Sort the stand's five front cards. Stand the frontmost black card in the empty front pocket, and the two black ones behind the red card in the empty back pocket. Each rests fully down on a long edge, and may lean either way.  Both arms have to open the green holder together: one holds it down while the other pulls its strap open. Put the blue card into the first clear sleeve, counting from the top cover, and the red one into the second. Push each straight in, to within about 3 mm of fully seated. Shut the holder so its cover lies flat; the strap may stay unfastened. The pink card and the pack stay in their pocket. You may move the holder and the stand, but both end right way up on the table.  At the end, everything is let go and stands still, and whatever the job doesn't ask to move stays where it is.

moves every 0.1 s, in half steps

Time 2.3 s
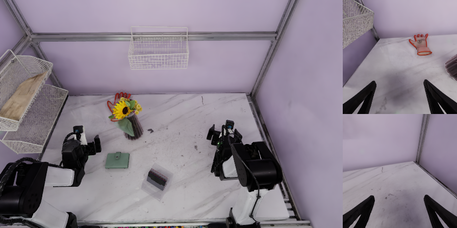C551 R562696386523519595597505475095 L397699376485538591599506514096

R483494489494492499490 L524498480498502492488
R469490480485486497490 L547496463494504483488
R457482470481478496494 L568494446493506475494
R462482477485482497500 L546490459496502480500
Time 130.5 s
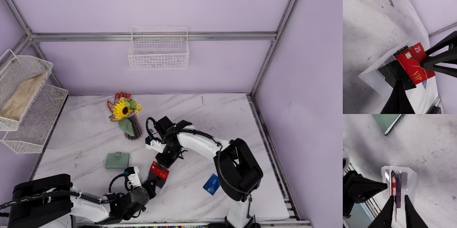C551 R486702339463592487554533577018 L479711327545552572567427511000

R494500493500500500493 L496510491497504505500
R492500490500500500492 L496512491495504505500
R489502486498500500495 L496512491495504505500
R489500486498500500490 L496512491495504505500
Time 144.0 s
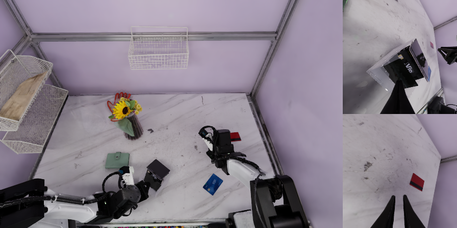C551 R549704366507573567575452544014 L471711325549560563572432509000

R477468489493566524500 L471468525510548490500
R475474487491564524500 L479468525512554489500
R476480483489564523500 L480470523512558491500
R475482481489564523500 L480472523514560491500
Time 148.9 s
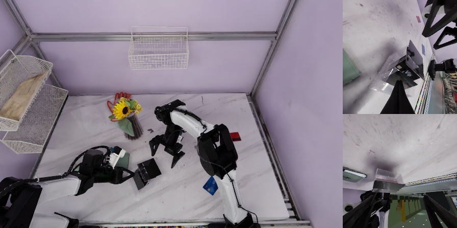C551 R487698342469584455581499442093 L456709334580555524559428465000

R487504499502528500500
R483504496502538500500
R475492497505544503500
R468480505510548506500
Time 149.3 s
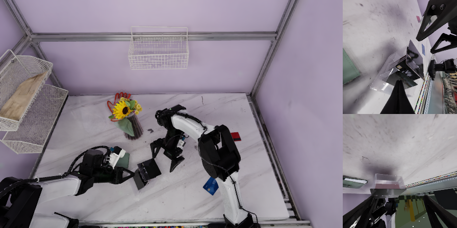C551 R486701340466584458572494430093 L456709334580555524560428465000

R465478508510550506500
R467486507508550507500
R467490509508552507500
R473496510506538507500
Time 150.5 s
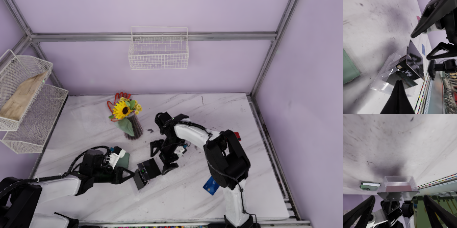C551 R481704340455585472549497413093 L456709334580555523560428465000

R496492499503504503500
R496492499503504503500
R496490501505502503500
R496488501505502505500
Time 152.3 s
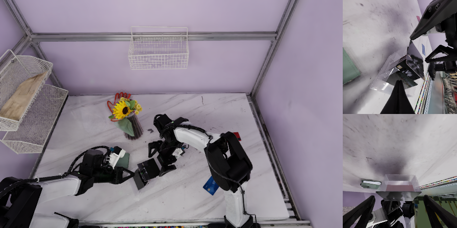C551 R479704339452584476547501412093 L456709334580555524560428465000

R495518497
R498518498
R500516500
R500516500
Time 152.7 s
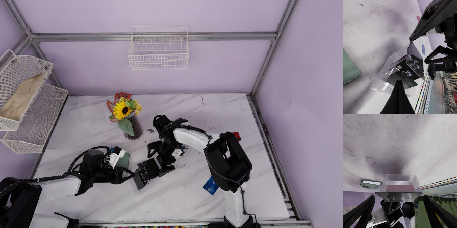C551 R478704339452584476547501412093 L456709334580555524560428465000

R502516500
R502516500
R502514500
R502514500
R502512500
R500506500
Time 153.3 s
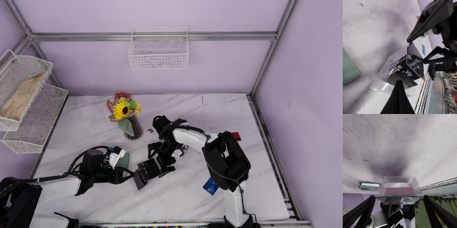C551 R478706339453585475547500412093 L456709334580555524560428465000

hold
hold
hold
R500500502500500498486
R500500502500500498486
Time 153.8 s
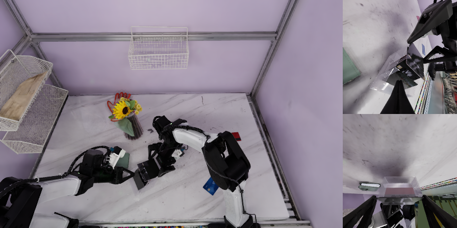C551 R478706339453585474547499412086 L456709334580555524560428465000

R500500502500500498492
R500500502500500500495
R500500502500500500495
R500500502500500500495
R500500502500500500505
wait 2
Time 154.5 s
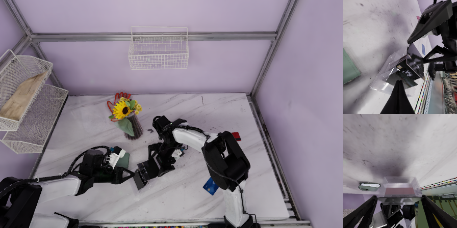C551 R478706339453585474547499412085 L456709334580555524560428465000

hold
R502492502
R505484503
R516470509
R526458515
R521462514
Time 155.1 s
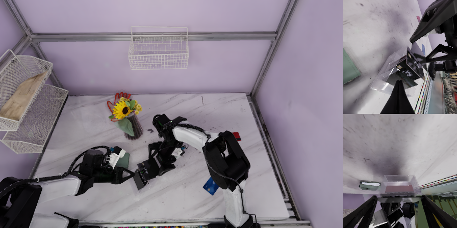C551 R479704340454585473547498412085 L456709334580555524560428465000

R519472510
R511480504
R506482501
R505482503
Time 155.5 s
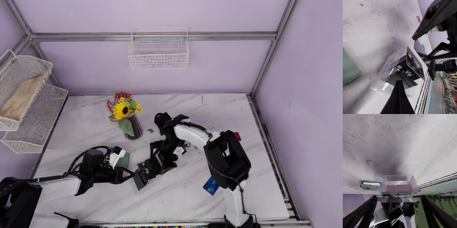C551 R480703340455585473547497412085 L456709334580555524560428465000

R503482505
R503482505
R501482506
R501482504
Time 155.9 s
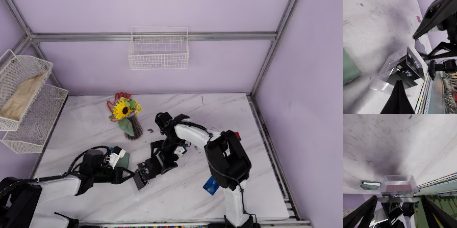C551 R481703340455585473547497412085 L456709334580555524560428465000

R498484502
R498488500
R498494500
hold
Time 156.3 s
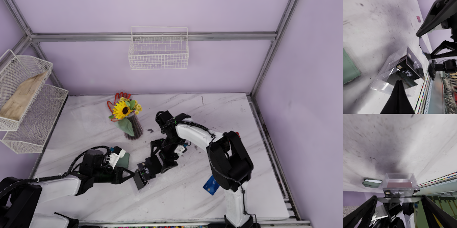C551 R481701341453585474547499412085 L456709334580555524560428465000

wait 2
R525500513503488495500
R553498527507478492500
R560502530506476490500
R575522527505470485500
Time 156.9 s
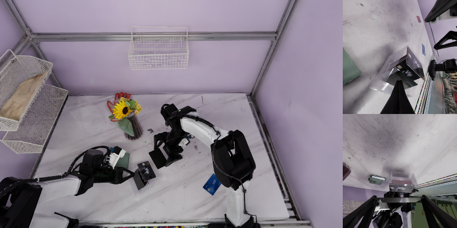C551 R486696347454586477553506415085 L456709334580555524560428465000

R584538519500464480500
R572542511498466480500
R577548516500468482500 L504502491
R579556516501468484500 L509506484
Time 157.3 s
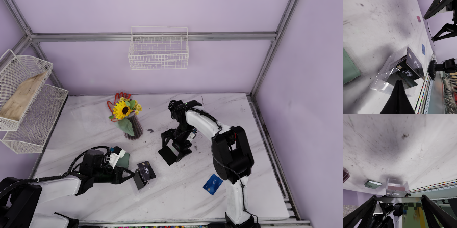C551 R497698351462589474564505423085 L456709334580555524560428465000

R567554514499472484500 L508506482
R570562520499474484500 L509512477
R570566520501472484500 L508514480
R563562515499474486500 L507512484
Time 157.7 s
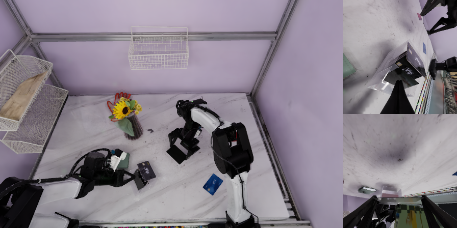C551 R506704355468591473572505431085 L457711331580556523560428465000

R568566520501472485500 L506514489
R573568523501470485500 L504516491
R561560517499474486500 L504516491
R556562514499478488500 L503518487
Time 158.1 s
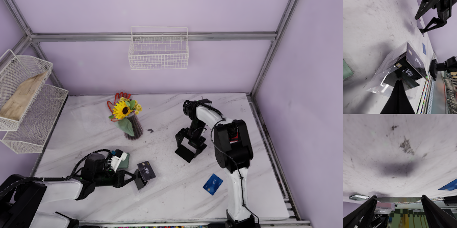C551 R516710359474593473579504439085 L458711332581554525559428463000

R547562510499480488500 L504518483496496501500
R534564505498484490500 L513518475494486501500
R525568501496488491500 L520518469493476504500
R515564495494492491500 L523518466493466504500
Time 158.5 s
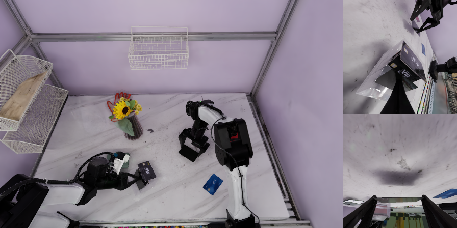C551 R519714362477594474583505444085 L462711329580553528560429464000

R512558489492496493500 L518518470490458502500
R511550485490498492500 L515518476490452502500
R511544485490498492500 L513516483490450502500
R513542485490498492500 L509518484490448502500
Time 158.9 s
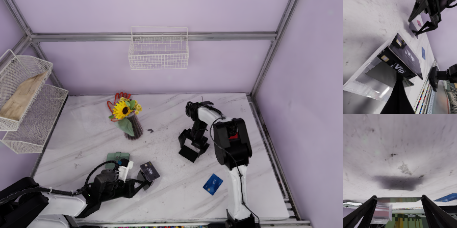C551 R519716362477594474583505444085 L468711324575553540565429473000

R511540485490498492500 L505518487490446502500
R511538485490498492500 L503518487492446502500
R511534483490498494500 L504518489492446502500
R508520488495498495500 L504518491493448504500
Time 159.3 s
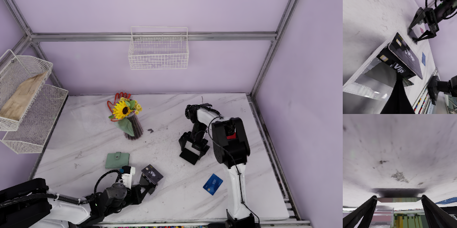C551 R521720361480593470583500445085 L474711320567553552568428487000

R503506495 L502518491495450503500
L493518495495458505500
L487518499495464505500
L485518499495468507500
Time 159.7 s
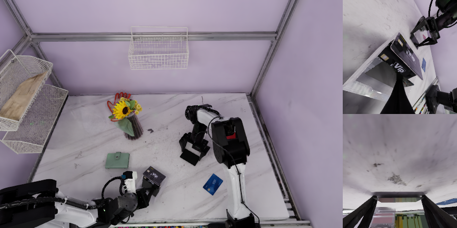C551 R521721360481594470584500445085 L477711318558553562568427499000

L491518496497472507500
L494518491497474507500
L488518492497480507500
L488518492497482507500
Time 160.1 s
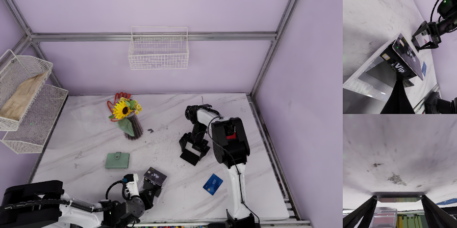C551 R521721360481594470584500445085 L479711318552553567568427505000

L490518490497482507500
L490518492497486507500
L488518492497490507500
L483518496497494507500
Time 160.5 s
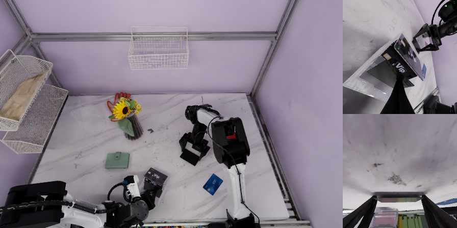C551 R521721360481594470584500445085 L479711317549553569567426509000

L483518496498496509500
L483518496500496508500
L483518496500496510500
L483518496500498510500
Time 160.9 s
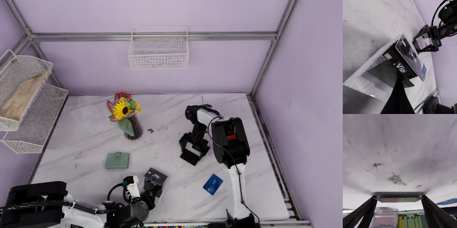C551 R521721360481594470584500445085 L479711317548553570567426510000

L485518495498500511500
L485518495498500509500
L485516495498500509500
L487516497498500509500
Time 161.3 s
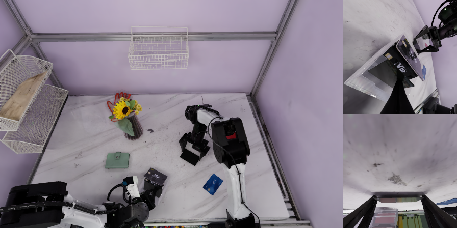C551 R521721360481594470584500445085 L479711317547553571566426511000

L487516497498502509500
L489514496498502509500
L489514496498502509500
L489514496498502509500
L489514496498502509500
L489514496497502507500
L489514496497502507500
L489514496498502509500
L489514496497502507500
L489514496497502507500
L489514496497502507500
R500498500500500500514 L489504496497502507500
L489494494499502506500
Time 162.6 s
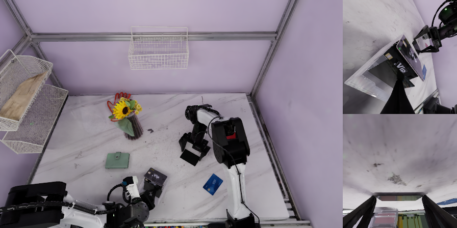C551 R521721360481594470584500445091 L478711317546553571567427511000

R500498500500500500508 L489484494499502506500
L493474495
R498474500 L499460494
R498448500 L507448494
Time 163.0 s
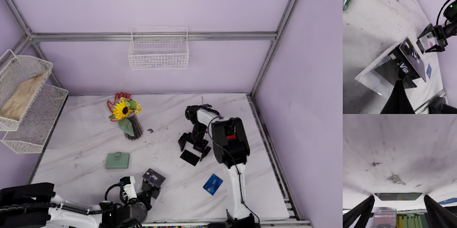C551 R521720360481593469584499445095 L474711316542558570574433511000

R479430488497500503500 L515436495502500489500
R462420477495498505500 L524422497502498483500
R446428458489496506500 L514426509503512477500
R431440445485496507500 L503430522502524471500
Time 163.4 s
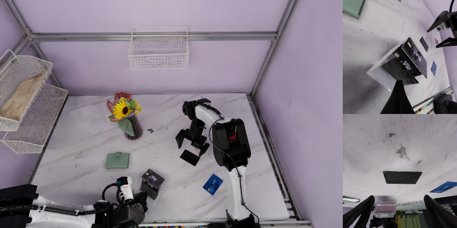C551 R517710358481593468585500448095 L469710314540563566579439510000

R440456452485500507500 L504438526503526469500
R443456453485502507500 L506442527508536470500
R441450455486502509500 L514438526509546467500
R447452462490502508500 L520430528511542465500
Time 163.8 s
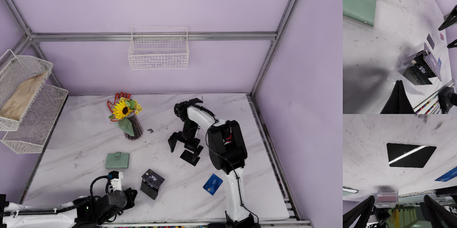C551 R508704350479590462587499450095 L458713317546568557580440506000

R437454456488502509500 L520422528515550464500
R432458451486502509500 L515422532517558466500
R447470462489504506500 L516428527520548469500
R444480461489502506500 L513430522522556471500
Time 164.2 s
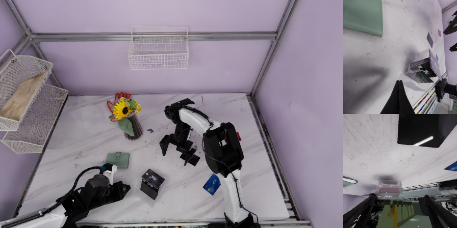C551 R500700344478587457588499452095 L452713320558568545577436499000

R442486459489504506500 L511430522525564472500
R452490467491504506500 L509426533529548471500
R450492466491502506500 L523420530535544472500
R455496471491504506500 L536410533539542473500
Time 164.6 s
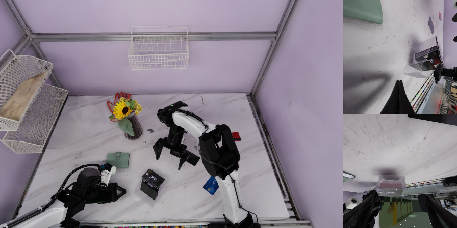C551 R493699339477585453588499453095 L448715317568568528573432491000

R455500471491504506500 L527408551542530475500
R462502477493504506500 L525410560544522478500
R467504481493504506500 L526416556545518480500
R472506484493504504500 L526420556543512480500
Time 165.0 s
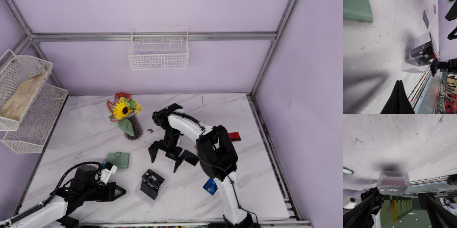C551 R488699336475584452588499453095 L448714316572566521569429485000

R474508483493502504500 L525422560543508482500
R473510481493502504500 L524422564543504482500
R474512483493502504500 L523422567543502482500
R476512485493502504500 L522428563540500485500
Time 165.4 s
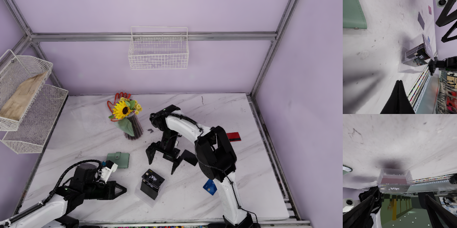C551 R486699334474583451589500454095 L449710318575563523566428480000

R479514486494504501500 L517440552536500486500
R481518488494504501500 L512458538527500490500
R484516491494504501500 L510472527519500494500
R486514493494502501500 L507480521515500495500
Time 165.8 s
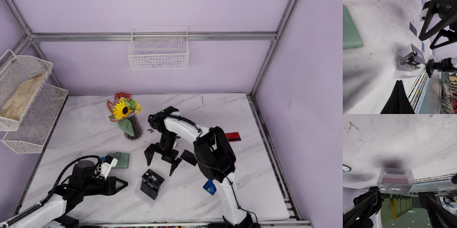C551 R484699333474583450589500454095 L451705322577557528564428473000

R489512494 L503484516512500497500
R490512494 L503490512508500498500
R490512494 L501496506
R491512496
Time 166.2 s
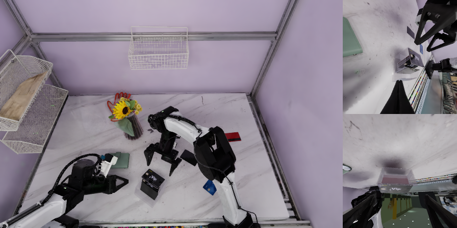C551 R484699333473582450589501453095 L451704324578555530563428469000

R491512496
R495512497
R498512498
R500510500
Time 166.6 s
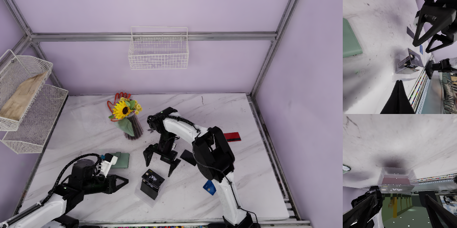C551 R483700332473581449588500453095 L452704324578555531562428469000

R500506500
hold
hold
hold
R496500493500504500500
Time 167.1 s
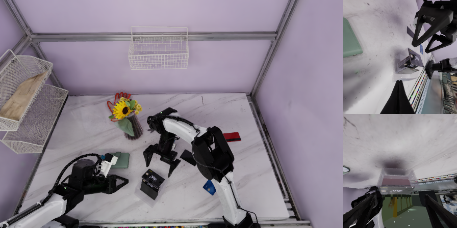C551 R483701332473581448588499453095 L452704324578555530562428469000

R491502488500508500500
R486502483498512500500
R480494484501514504500
R477484487503514505500
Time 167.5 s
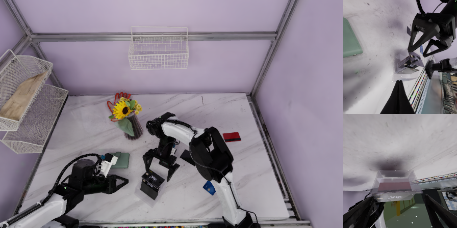C551 R482704329472580446586495449095 L452704324578555530562428469000

R477478487506514507500
R480482492508510507500
R485486495508508507500
R488490501508506507500
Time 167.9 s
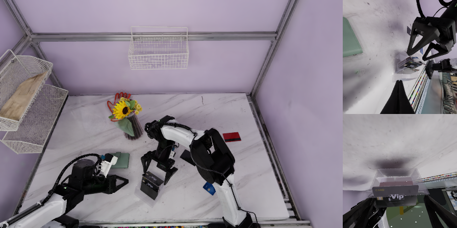C551 R479705326469579447583496445095 L451704324578555530563428470000

R492492500507502505500
R494496501509502504500
R498498502509500502500
R500500502508500500500
